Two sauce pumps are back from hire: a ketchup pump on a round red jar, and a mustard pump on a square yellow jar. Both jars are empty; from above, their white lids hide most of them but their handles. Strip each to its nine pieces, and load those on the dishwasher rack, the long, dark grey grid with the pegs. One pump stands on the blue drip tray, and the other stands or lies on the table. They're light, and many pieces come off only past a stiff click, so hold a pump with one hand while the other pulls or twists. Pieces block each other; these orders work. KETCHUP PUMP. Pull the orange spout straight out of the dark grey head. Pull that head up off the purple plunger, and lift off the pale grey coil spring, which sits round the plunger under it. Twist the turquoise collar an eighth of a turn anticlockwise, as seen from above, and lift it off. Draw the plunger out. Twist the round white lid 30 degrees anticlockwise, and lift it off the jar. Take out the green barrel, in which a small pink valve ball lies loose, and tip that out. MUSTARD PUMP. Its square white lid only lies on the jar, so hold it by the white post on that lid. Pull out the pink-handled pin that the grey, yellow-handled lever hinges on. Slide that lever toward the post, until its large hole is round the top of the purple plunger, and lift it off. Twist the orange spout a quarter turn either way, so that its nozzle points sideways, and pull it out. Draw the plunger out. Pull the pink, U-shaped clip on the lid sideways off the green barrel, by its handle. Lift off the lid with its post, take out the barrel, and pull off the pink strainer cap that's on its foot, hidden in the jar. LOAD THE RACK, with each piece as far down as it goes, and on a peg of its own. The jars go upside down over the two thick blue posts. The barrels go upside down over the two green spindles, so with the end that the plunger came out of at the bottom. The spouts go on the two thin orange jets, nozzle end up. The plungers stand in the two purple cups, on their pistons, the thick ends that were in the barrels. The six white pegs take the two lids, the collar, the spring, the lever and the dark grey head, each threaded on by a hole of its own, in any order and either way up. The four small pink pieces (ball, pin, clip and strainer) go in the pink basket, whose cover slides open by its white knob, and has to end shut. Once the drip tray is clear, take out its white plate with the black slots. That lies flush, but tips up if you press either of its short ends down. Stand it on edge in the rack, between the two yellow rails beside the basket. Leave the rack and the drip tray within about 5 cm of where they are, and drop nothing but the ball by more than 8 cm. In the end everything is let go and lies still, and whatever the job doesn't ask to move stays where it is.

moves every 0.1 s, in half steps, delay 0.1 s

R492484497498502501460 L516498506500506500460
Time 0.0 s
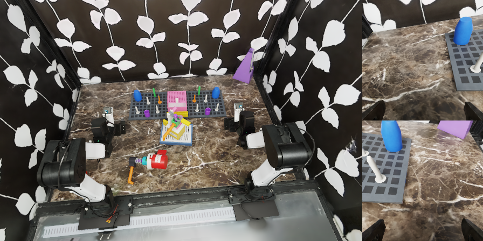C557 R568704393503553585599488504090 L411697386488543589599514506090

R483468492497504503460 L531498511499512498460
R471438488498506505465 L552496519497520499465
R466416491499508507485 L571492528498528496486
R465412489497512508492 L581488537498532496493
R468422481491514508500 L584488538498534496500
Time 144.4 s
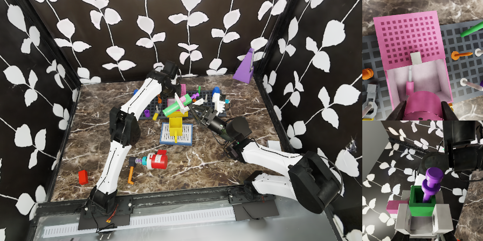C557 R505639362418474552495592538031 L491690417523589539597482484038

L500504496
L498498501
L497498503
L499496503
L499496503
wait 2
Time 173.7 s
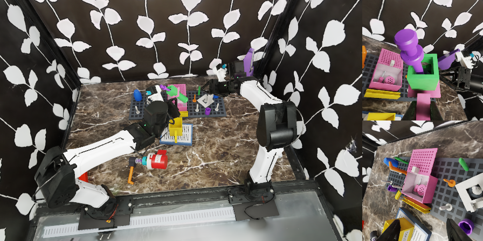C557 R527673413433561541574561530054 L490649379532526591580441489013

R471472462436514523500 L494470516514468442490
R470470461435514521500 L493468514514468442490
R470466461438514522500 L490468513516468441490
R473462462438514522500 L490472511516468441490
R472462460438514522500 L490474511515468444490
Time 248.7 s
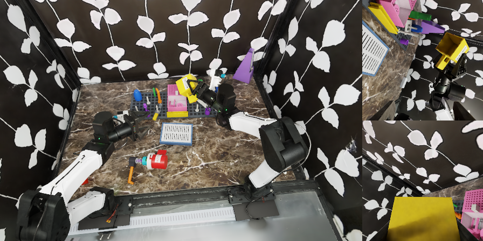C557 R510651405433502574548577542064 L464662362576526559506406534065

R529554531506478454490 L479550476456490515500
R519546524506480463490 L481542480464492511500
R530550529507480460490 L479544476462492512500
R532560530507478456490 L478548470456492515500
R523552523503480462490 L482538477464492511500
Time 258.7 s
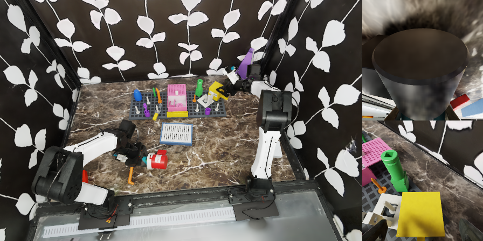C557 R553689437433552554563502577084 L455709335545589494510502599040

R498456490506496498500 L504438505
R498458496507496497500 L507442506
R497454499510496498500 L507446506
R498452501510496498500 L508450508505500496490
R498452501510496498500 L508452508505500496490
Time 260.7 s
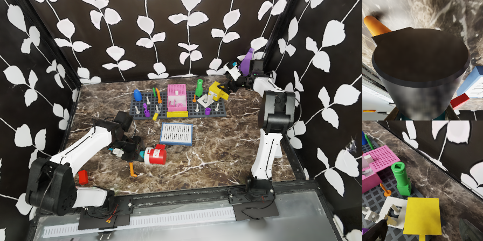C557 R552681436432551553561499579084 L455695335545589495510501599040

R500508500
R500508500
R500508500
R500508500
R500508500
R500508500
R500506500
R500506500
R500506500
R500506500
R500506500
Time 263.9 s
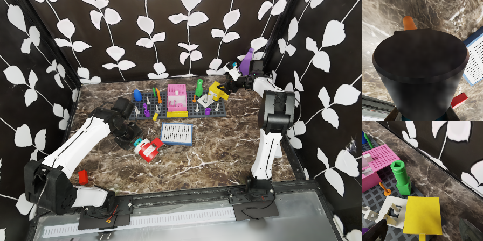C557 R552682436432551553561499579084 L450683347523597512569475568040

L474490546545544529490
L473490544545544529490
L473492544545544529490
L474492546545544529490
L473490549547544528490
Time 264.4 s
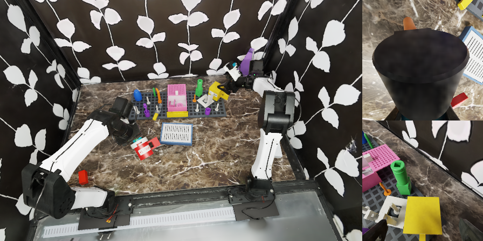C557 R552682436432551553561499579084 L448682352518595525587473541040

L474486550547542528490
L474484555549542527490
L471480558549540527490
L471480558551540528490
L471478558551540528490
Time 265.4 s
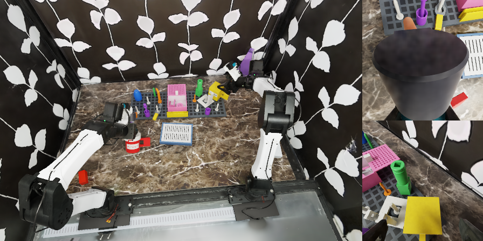C557 R552682436432551553561499579084 L442684361517585549598491482040

L494488551570514500490
L498484555577506493490
L500476561582502489490
L500466565587498484490
L496460563580496488490
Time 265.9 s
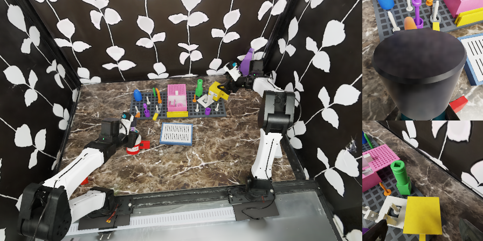C557 R552682436432551553561499579084 L441693363524569568596495471040

L495470548565496489490
L493476535549496492490
L491484524535494496490
L488492514525494498490
L489498509519492498490
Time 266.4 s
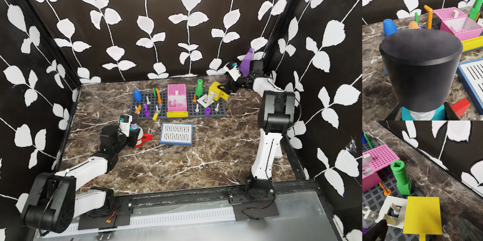C557 R552682436432551553561499579084 L442692369529546584595497469040

L487500506513492501490
L486504504512492502490
L485508500509492501490
L485508500507492501490
L486508497505492502490
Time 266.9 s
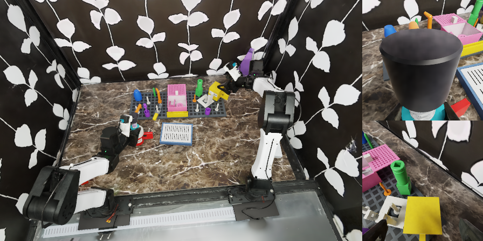C557 R552682436432551553561499579084 L443692371530541586595498468040

L485508496503492503490
L485508496503492503490
L485508496503492503490
L485508496503492503490
L486508497503492501490
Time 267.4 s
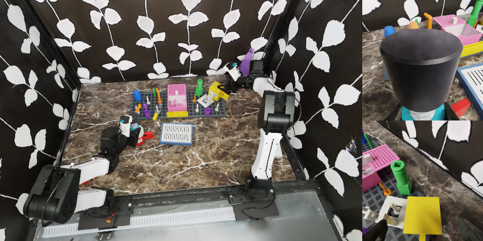C557 R552682436432551553561499579084 L443692371530540587595498468040

L488506498501494502490
L488506498499494503490
L489506500496494502490
L489506500496494502490
L491508499
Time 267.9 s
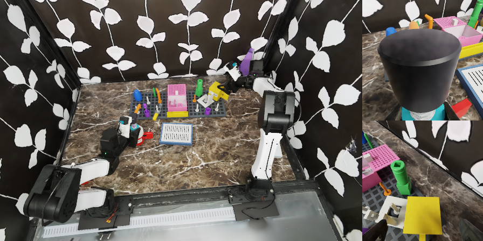C557 R552682436432551553561499579084 L442692370529538588595499469040

L493506499
L493506499
L495506498
L497506497
L497506497
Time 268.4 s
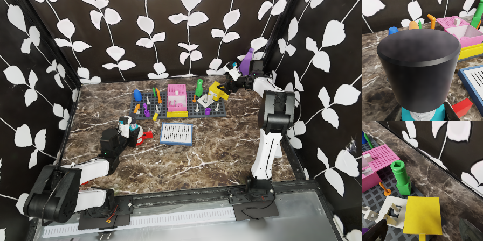C557 R552682436432551553562499579084 L441692371527539588596499471040

L499506498
L499506498
L499506498
L499504498
L499504498
L499504498
L500504500
L502504499
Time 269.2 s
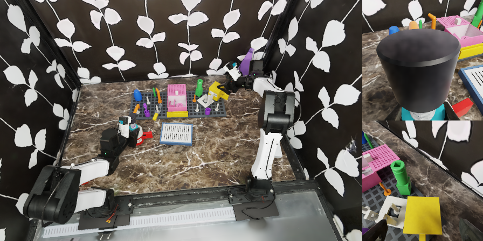C557 R552682436432551553562499579084 L441692370527539588596499471040

hold
L502502499
L502500499
L502498499
L502496499
L503496501
L503494501502500499525
L503494503502500499525
L503494503502500499522
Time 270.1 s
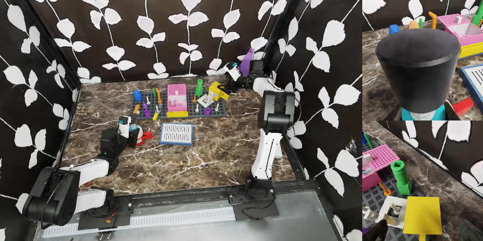C557 R552682436432551553562499579084 L441692370526540588596499472041

L511480506509504496500
L515472509513506494500
L515474509513506494500
L511468500511506495500
L506464489511506495500
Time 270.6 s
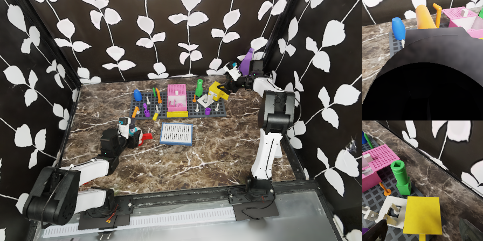C557 R552682436432551553562499579084 L439695369523544587597500474064

L500454465509506496500
L493454444504504498500
L490452441492506501500
L490456446478508505500
L493454464461512510500
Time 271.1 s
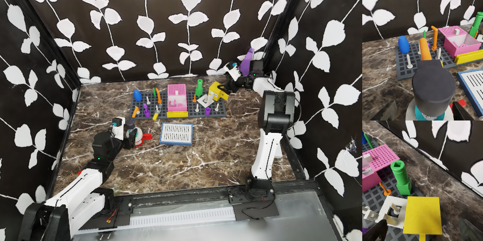C557 R552682436432551553562499579084 L438683364524534591597500474064

L499442478452516514500
L504456483455516513494
L506484478457514512494
L507518471466512508500
L506518473478510505500
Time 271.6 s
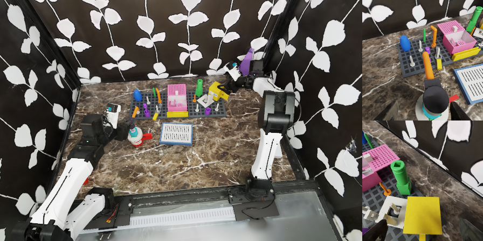C557 R552682436432551553562499579084 L436668364525551583596501471058

L505506482490508502500
L505494491498506501500
L507486495
L506484498502506499500
L506482499504506498500
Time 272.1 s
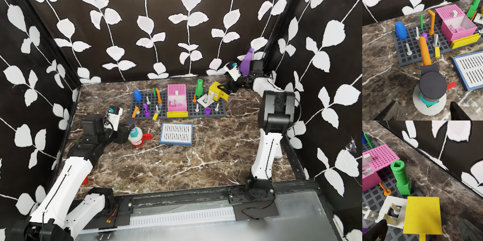C557 R552682436432551553562499579084 L436672360525560576595500469058

L504484500
L502492499
L502496499
hold
hold
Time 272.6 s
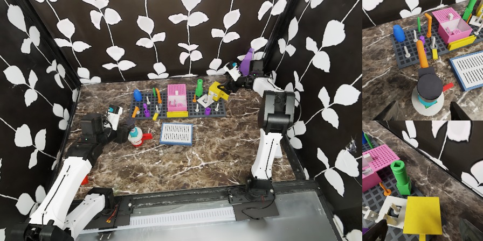C557 R552682436432551553562499579084 L437670360527559576594500466058

hold
L505506507498498501500
L509512511496498500500
L512522519492496501500
L515526524492496501500
L514520527496494500500
L509512527498494501500
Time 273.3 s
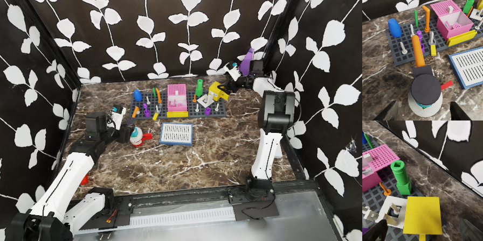C557 R552682436432551553562499579084 L439674362528563572594499465058

L505502522502492499500
L503500523502494499500
L505502522504494498500
L506506524502494499500
L505506522
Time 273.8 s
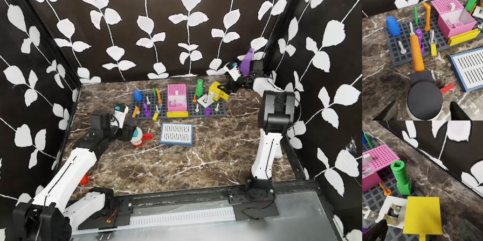C557 R552682436432551553562499579084 L440676364527565571594498466058

L504506520
L503504518504496500500
L502502514
L503500512
L501504508
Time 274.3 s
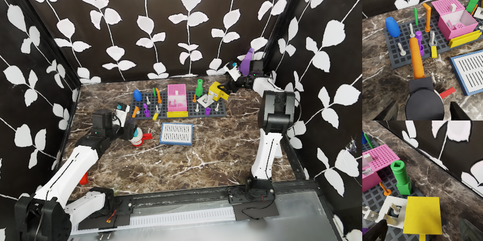C557 R552682436432551553562499579084 L441677366526564572594498467058

L501506506
L501506506
L500506504
L499508503
L500506500
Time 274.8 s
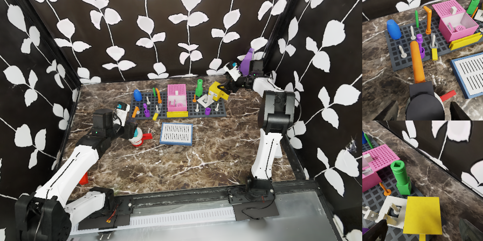C557 R552682436432551553562499579084 L441677367526563573595499467058

L499508498
L500508496
L500508496
L499504498
hold
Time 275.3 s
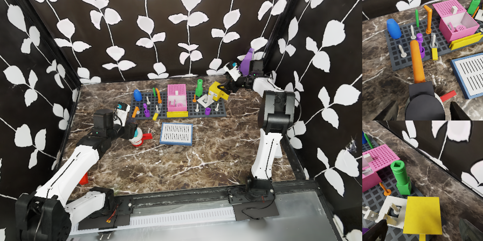C557 R552682436432551553562499579084 L441677367526563573595499468058

hold
hold
L500500500498500501460
L500500500500500500460
L500500500500500500461
L499500498500500500466
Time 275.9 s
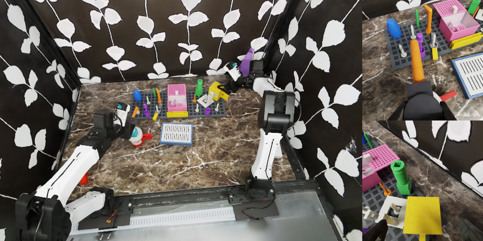C557 R552682436432551553562499579084 L441677367526563573595499468035

L499500498500500500466
L500500500500500500466
L500492500
L500484500
L499464498
L499446498
L500440500
L502442504
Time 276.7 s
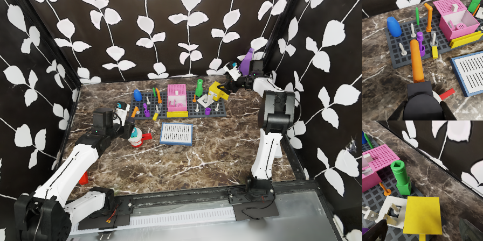C557 R552682436432551553562499579084 L441676367525565571595499468035

L501448508508500499490
L503450512512500497490
L504452514514500496490
L504452515514500496490
L505450517515500496490
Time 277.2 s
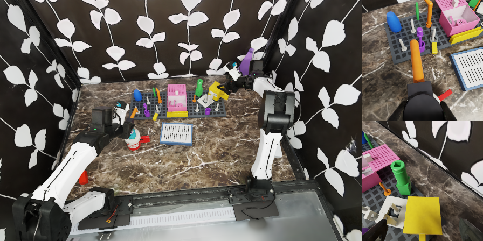C557 R552682436432551553562499579084 L440675365524569568595498469035

L506448519515500496490
L505454517516500497490
L504466514512500497490
L503480507508500499490
L502486506508500499490
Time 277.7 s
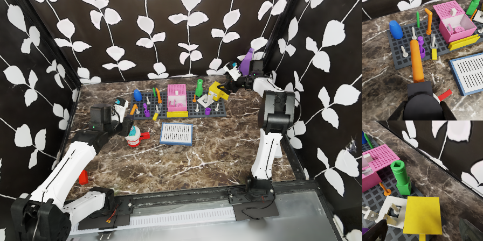C557 R552682436432551553562499579084 L441671366524566571595498469035

L502488504506500499490
L500490504
hold
hold
hold
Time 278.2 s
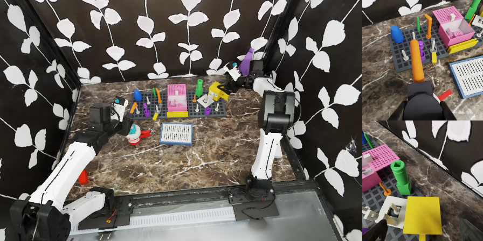C557 R552682436432551553562499579084 L441669367525564573595499469035

R489494490494500501460
R480488478486500504460
R464476457475502507471
R449462442466502508491
R448450440468502507495
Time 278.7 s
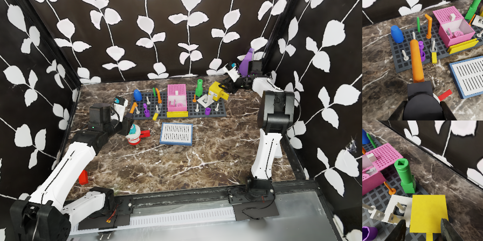C557 R550683433432554549562506578039 L441669367525564573595499469035

R446444436466502508500
R448446435463504510500
R454450439463506510500
R451448436461506510500
R449444433461506510500
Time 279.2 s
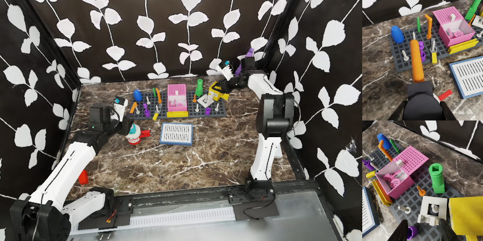C557 R539677422428559537561526575036 L441669367525564573595499469035

R453446437465506509500
R450444434463504510500
R448442431461504510500
R453444435463504510500
R449442428461504510500
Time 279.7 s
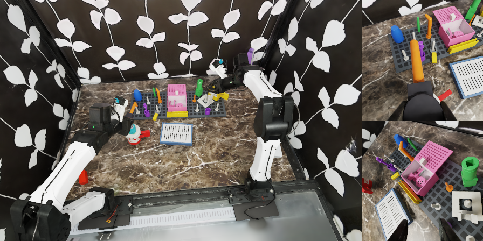C557 R529670412426562525560546565036 L441669367525564573595499469035

R446438425460504513500
R450440430464504511500
R447438427462502514500
R446436425461502515500
R450438430462502514500
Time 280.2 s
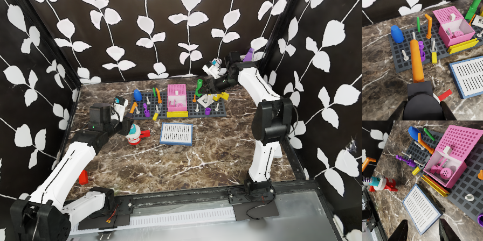C557 R519664402423563512559562551036 L441669367525564573595499469035

R447436427462502514500 L511494495502504499490
R446432425461504515500 L521486489504510498490
R449436428464504513500 L527482486505510496490
R449434428462502514500 L544466477510518493490
R450434430463504516500 L560452468514526492490
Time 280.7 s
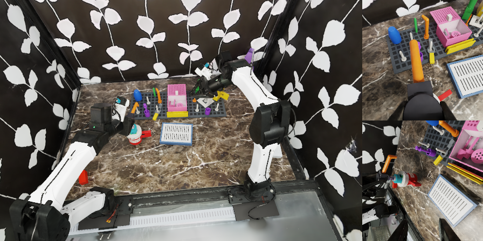C557 R509658390420560499556575534036 L443668367527564572594499466035

R451434432463504516500 L568444462516530491490
R452434429462502514500 L574440459515532489490
R451436427462502514500 L575444457513532490490
R452438429462502514500 L572448456511532491490
R454438433464502513500 L568452456511530491490
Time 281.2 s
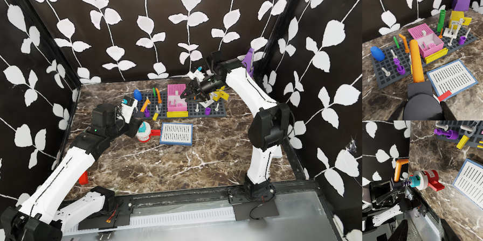C557 R500652381417554489552583518036 L454659362541555573588499452035

R461442440469502513500 L557458460509526492490
R467450453472502512500 L549464466508522494490
R473458462479502511500 L540468472508518494490
R479464466482502510500 L534472477507516495490
R483468470487500510500 L524476481507512495490
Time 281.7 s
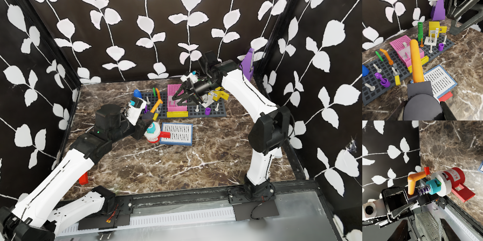C557 R492645372414547481548588500036 L466652356554549569579499439035

R486468473491500508500 L519476483507510495490
R488470477493500509500 L519476483507510495490
R490472476492498508500 L520474485507510495490
R490472476495498509500 L520472485508510494490
R488470477495498509500 L520474485508510494490
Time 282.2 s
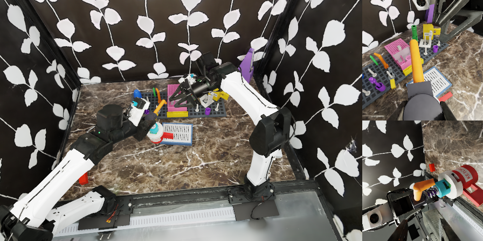C557 R489643369413544478547588491036 L469650354557548567576500435035

R491472478497498508500 L518478486507510495490
R494474481499498507500 L512480488507508495490
R497478484501498506500 L509480492507506495490
R500480485502498506500 L508482492507506495490
R500480485502496506500 L508482492507506495490
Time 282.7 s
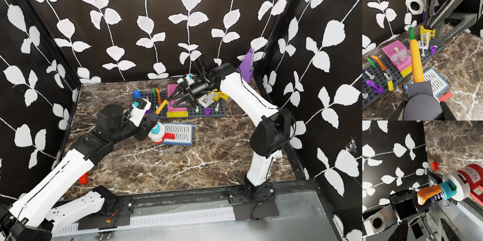C557 R487642367412542478546588488036 L471649353559547566575500433035

R500480485502496506500 L508482492507506495490
R499482487502496506500 L508482492505506496490
R501488491 L507486495506504498490
R500494496 L504492498
hold
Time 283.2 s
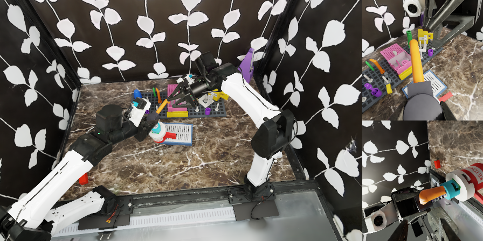C557 R487639366411540477544589489036 L472647352561544565573499432035

hold
hold
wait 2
R492506501501500497500
R482510499498502496500
R471516499497504493500
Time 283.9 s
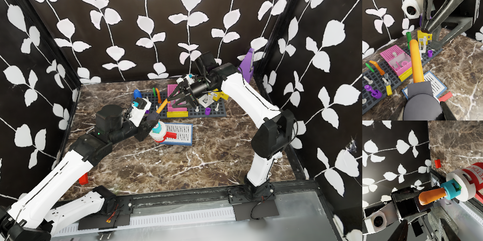C557 R487639365411540476543590489036 L472646352562544565573500431035

R467522503496506491500
R469526509495508489500
R473528514495508489500
R477532517495510489500
R477534517495508489500
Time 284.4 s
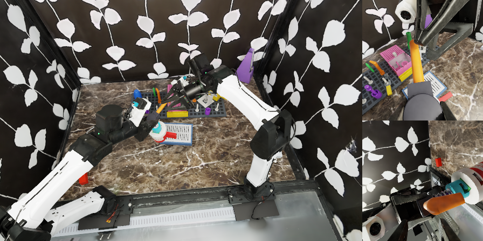C557 R482639362412541475545589490036 L472646352562544565573500431035

R477534517495508489500
R479536518494508492500
R482534519494508492500
R484532518497508493500
R486528519497506493500
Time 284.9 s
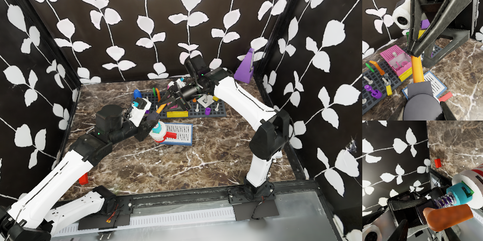C557 R479640362413542476546588488036 L472646352562544565573500431035

R488528518497506493500
R493528518497506493500
R493526518497506493500
R493526518497506493500
R492526517497506493500
R494522516498504494500
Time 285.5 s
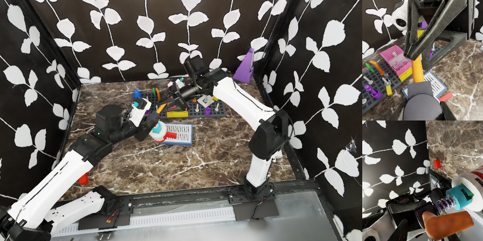C557 R478642362413543476547587488036 L472646352562544565573500431035

R497512508
R500504504
hold
hold
hold
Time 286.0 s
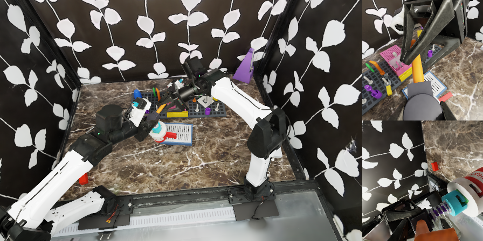C557 R477644364414545477549586486036 L472646352562544565573500431035

hold
R500498500498500501465
R500498500498500501465
R500498500500500500487
R502500499500500500488
R502500499500500500488
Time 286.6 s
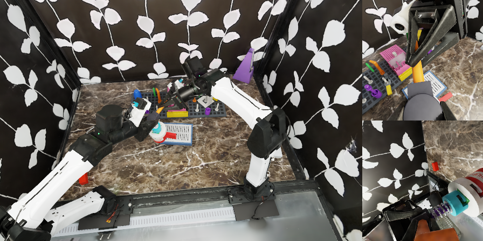C557 R477644364413545477548586486013 L472647352562544565573500431036

R502500499500500500488
R503500503 L499502498
R505498507500502500490 L499504498498500501490
R506498513502504499490 L498508494496500502490
R508498518504506498490 L497514493494500502490
R511498526506508499490 L496518491491500504490
R514498533508510499490 L494524487489500505490
R517498539508512499490 L494528485487502506490
R518498542510512498490 L493530483487502506490
R512496534510510498490 L497528482487502506490
R507494527508506499490 L498524481488504503490
R507492525509504501490 L498526481488504503490
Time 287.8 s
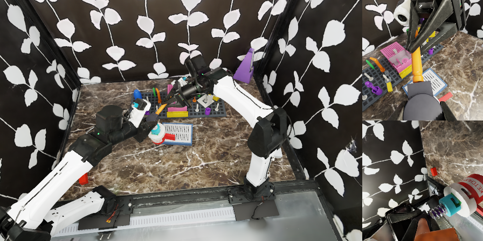C557 R480645368413546483549586485013 L471648351561546565573500432036

R508490523507502501490 L497526484488504503490
R511492519507500501490 L498526481488504503490
R508492514 L499526483488504503490
R507492510 L499526483488504503490
R504494505 L500526485490504502490
